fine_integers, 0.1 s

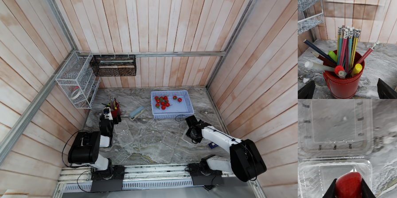R 209 -281 35, 22 -18 -96, -62 -79 1, 34. L 377 316 130, 98 6 -17, 7 -100 3, 94. Camera -125 51 900, 63 -2 -78, -3 -100 -1
20905,-28051,3536,28486,-9834,4064,3407,37675,31562,13041,-23891,-1198,-20075,9400

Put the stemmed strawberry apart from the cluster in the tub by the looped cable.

21396,-27894,3504,28646,-9824,4254,3265,37677,31563,13049,-23888,-1197,-20078,9400
